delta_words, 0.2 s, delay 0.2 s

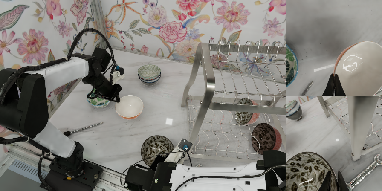R 85 623 255, 26 57 78, 84 27 -48, 12. L -126 606 492, 37 92 10, 83 -28 -48, 3. Camera 717, -2 76 65, 100 2 0

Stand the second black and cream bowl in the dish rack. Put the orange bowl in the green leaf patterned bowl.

R right 11 up 19 near 22 tipnear 4 ccw 12 tipright 6 close 12 L left 54 up 36 away 31 tipaway 1 ccw 12 tipleft 1 close 3
